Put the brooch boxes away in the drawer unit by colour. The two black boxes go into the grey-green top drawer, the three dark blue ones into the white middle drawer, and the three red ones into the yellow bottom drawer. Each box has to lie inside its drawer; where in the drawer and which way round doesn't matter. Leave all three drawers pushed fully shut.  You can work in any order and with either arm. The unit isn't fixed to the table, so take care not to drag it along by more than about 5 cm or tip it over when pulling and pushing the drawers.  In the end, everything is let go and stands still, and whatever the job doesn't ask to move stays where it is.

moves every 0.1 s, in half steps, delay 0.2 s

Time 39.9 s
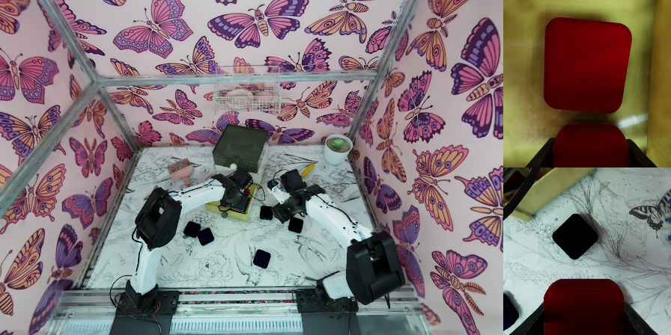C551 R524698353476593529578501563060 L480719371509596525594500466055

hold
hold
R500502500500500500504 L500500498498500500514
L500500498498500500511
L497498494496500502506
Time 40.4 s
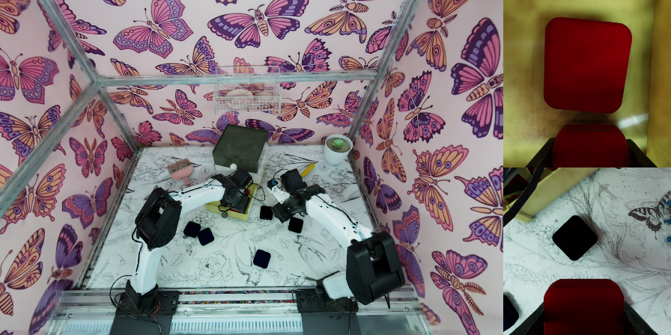C551 R524698354475592529578501563060 L480719371509596525594500466057

L493496491494500503500
L488472483493500505500
L486448482491500507500
L490416485494502505500
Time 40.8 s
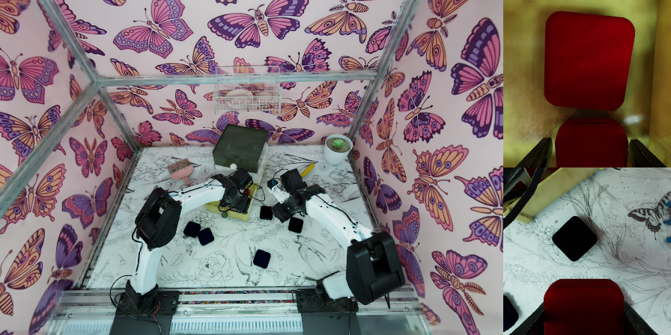C551 R523698354475592529578501563060 L479719370508597524594501466066

L493392493
L493384491
L489374489506504495500
L484368488511506493500
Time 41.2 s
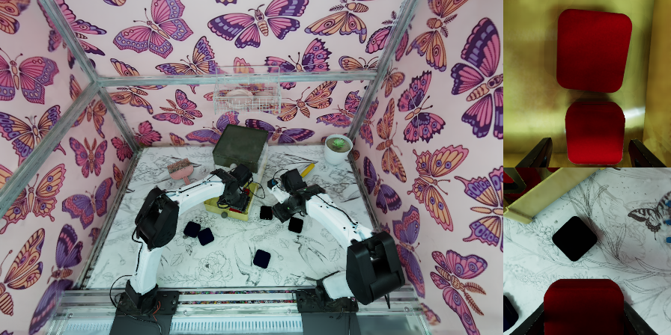C551 R523698354475592529578501563060 L478712369505598520594502466066

L480366486513508490500
L485392490513508492500
R486502504498496498500 L480396486515510490500
R471500509498492498500 L471400477517512490500
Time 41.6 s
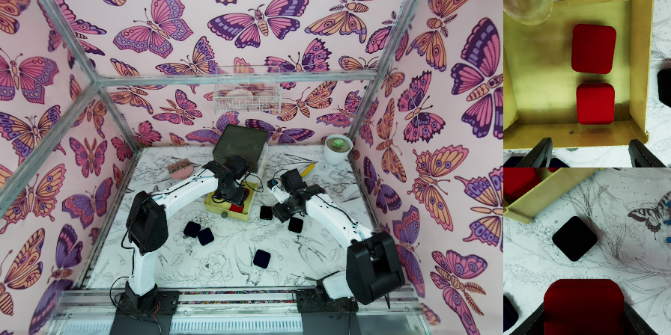C551 R523698354475592529578501563060 L476698367507597523594501465066

R459498515498490500500 L462394470521514490500
R444490521500486500500 L449400462521514490500
R434484524502484500500 L443408458523514489500
R427484529500482500500 L440422455521514490500
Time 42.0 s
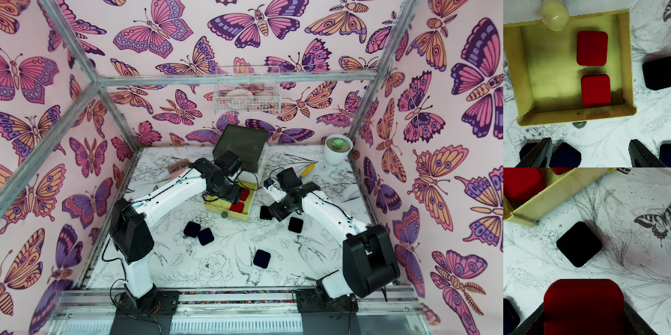C551 R520699355475593527575501566060 L473686364512595529592500460066

R450490518500486500500 L461442472517510492500
R451492516498486498500 L463446472519512490500
R445492514498484498500 L456452467519514490500
R424486525498478498500 L442452450519514488500
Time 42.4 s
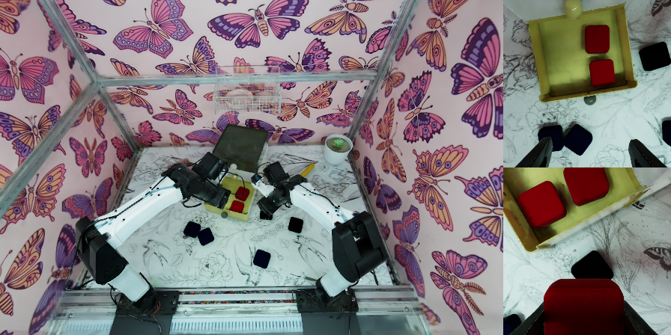C551 R510697360472592526570501572060 L465676356517592535589500455066

R443492515498482498500 L460450468517512488500
R445494512496482498500 L471450471518512486500
R441496509494480497500 L471462471517514488500
R427492516494476499500 L461472462513514488500
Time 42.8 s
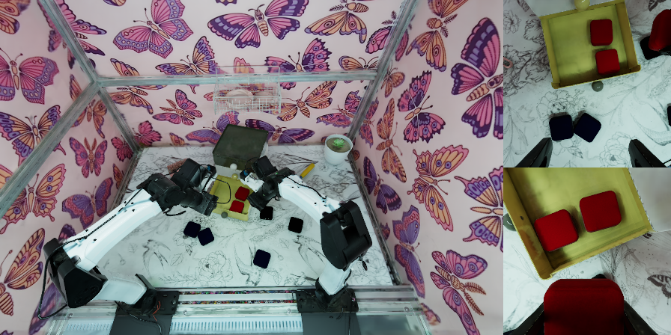C551 R499695365470592524563500577060 L456671350522588542587501451066

R417494518494474499500 L462462464517514488500
R421498513494474497500 L468460467517512486500
R425500511494474497500 L473468471515512488500
R425506511494474497500 L484478482511510491500
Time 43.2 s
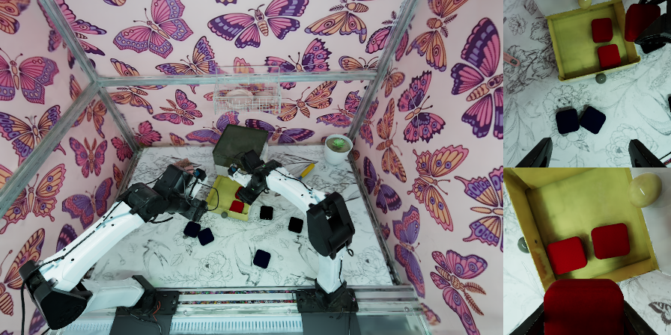C551 R486693371467592521554500584060 L449668344526585545585501448066

R425510511492474497500 L497482490507508493500
R425514513494474497500 L504486498506508495500
R427524512494476497500 L506486499506506495500
R429534510494476497500 L506486499506504495500
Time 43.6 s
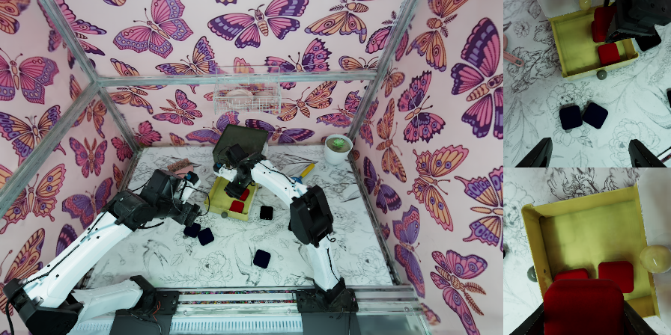C551 R475693376465592518546500589060 L446667341529584547584501446066

R431540512496478498500 L504486500505504493500
R445560508496482498500 L504486500503504494500
R458574501496484500500 L504488500504502496500
R471566497496488500500 L502490502
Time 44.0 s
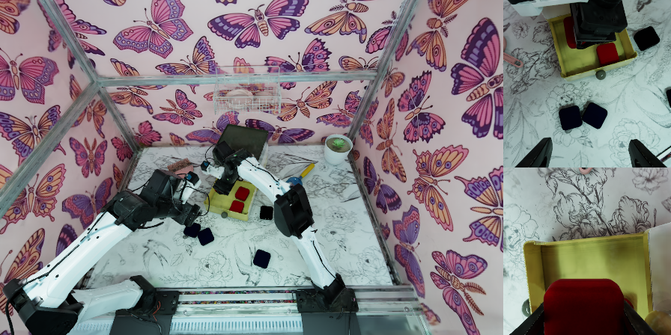C551 R463697381463591516537499593060 L446667341530584546584501445066

R478562499498492502500 L502494502
R485562496498494500500 L502494502
R489564491 L500494502
R491560491 L500496500
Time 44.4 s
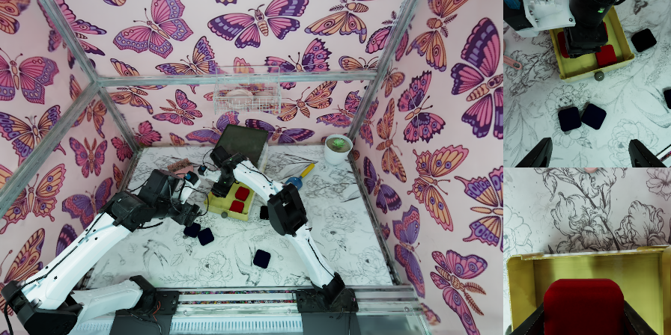C551 R459705382462591515533499594060 L446666341531583547583500444066

R491546491 L500496500
R493542489 L500496500
R494538487496496498500
R496540484494496497500
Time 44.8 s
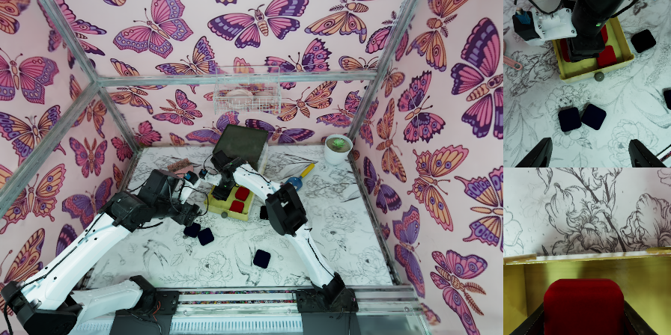C551 R459710383462591515533499594060 L446666341531583547583500444066

R498540482494496497500
R498542482494496497500
R500546480492496497500
R500538482494496497500
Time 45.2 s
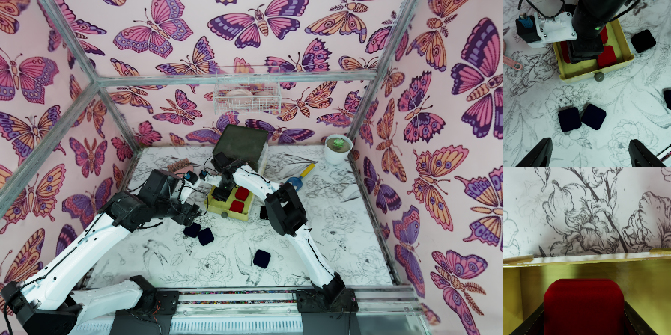C551 R459713383462591515533499594060 L446666341531583547583500444066

R498532484494496497500
R496528484494496497500
R496526484494496497500
R496524484494496497500
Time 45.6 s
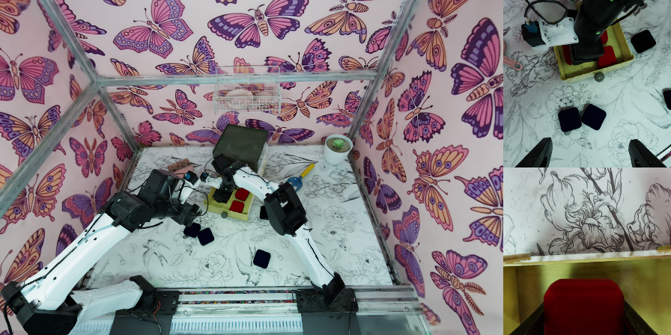C551 R459715382462592514533499594060 L446666341531582547583500444066

R496522486494496499500
R496518486496496498500
R499512490
R501508494
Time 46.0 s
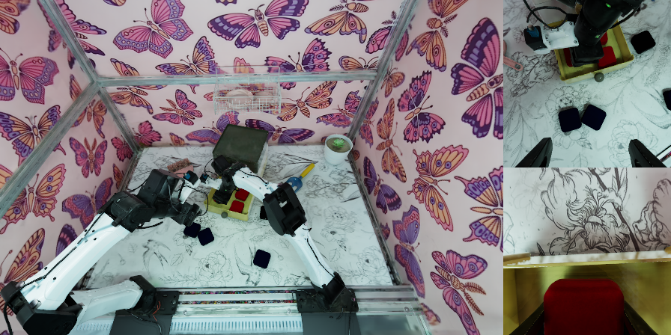C551 R459717381463592513532500595060 L447665341531582547583500444066

R502506496
R502504498
hold
hold
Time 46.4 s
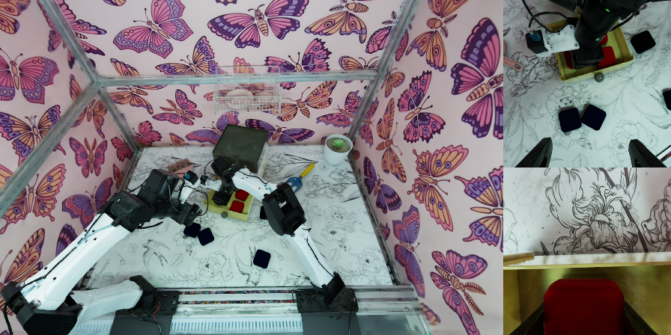C551 R459718380463592511531501595060 L447665341531582547583500444066

hold
hold
R500498502500500500520 L500500500500500500494
R502498500500500500520 L500500500500500500494
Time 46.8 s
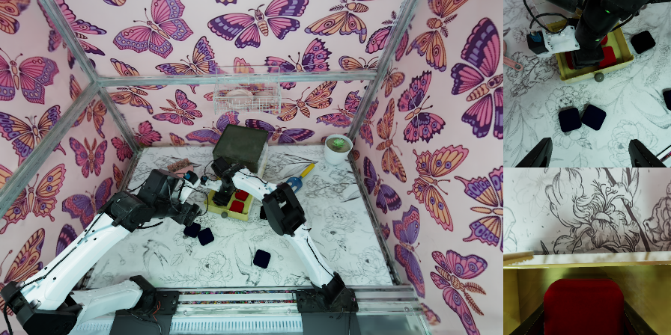C551 R459718380463592511531501595060 L447665341531582547583500444066

R506496497498500498513 L500500500500500500488
R507494493496500496500 L500500500500500500490
R513472488493500495500 L500500500500500500494
R516450484493500493500
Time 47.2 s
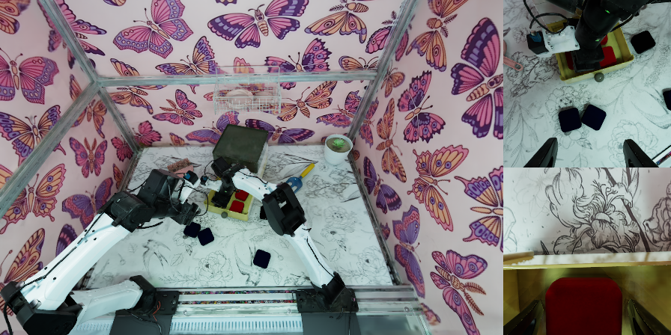C551 R459718380463592511531501595079 L447665341531582547583500444054

R507420493498502498500
R502400500502502502500
R498400500504502504500
R503396488509502511500
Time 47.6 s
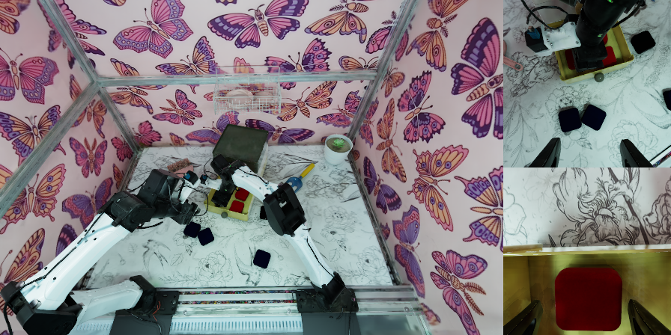C551 R460712379465593509531503595079 L447665341531582547583500444051

R509398473514504517500
R526412445512504519500
R527412440517504522500
R522422443517506524500
